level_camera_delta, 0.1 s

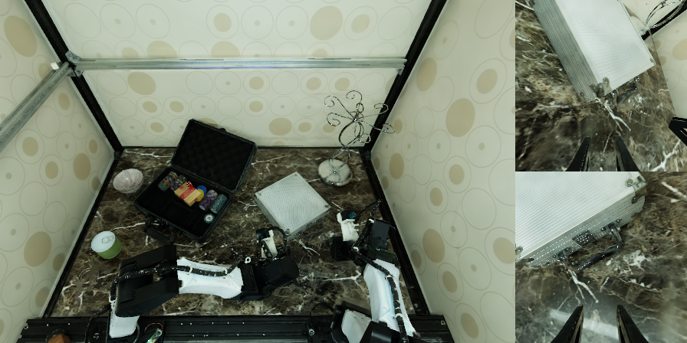R 252 809 364, -30 77 56, 95 26 15, 32. L 94 814 341, 41 53 75, 81 -58 -3, 24. Camera 892, 1 77 64, 100 -1 0

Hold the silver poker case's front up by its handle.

R492491529531472488501 L530517516501501501499
